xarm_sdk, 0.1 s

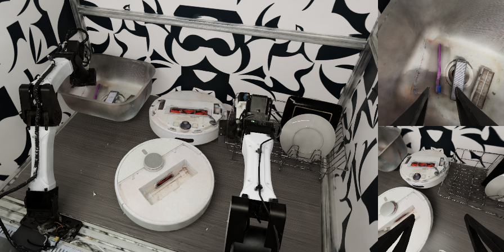R 369 -213 252, 64 33 -70, 37 -93 -10, 90. L 561 477 158, 53 20 -82, 37 -93 1, 44. Camera -285 -271 892, 68 23 -69, 31 -95 0
right.set_servo_cartesian([368.8, -213.5, 252.3, -171.9, -45.4, 15.8])
right.set_gripper_position(850)
left.set_servo_cartesian([560.6, 476.9, 158.5, 179.0, -34.6, 22.2])
left.set_gripper_position(415)

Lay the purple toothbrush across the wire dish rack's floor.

right.set_servo_cartesian([369.8, -212.6, 258.9, -171.2, -45.9, 16.1])
left.set_servo_cartesian([564.7, 483.4, 142.9, 179.6, -34.4, 21.8])
left.set_gripper_position(407)
